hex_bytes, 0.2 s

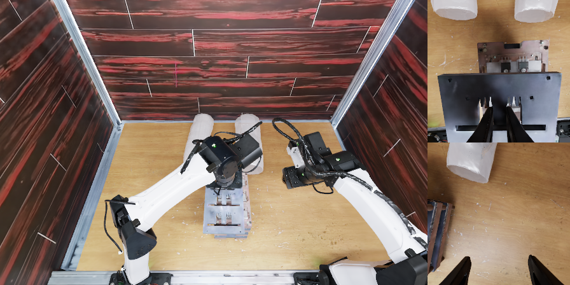R 270 684 398, -9 92 39, 98 0 22, 62. L 29 637 354, 3 95 31, 100 -2 -3, 12. Camera 890, 0 78 63, 100 1 0

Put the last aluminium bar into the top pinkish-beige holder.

8017FA8068017EB8054D983A87F8578057F3822FFF
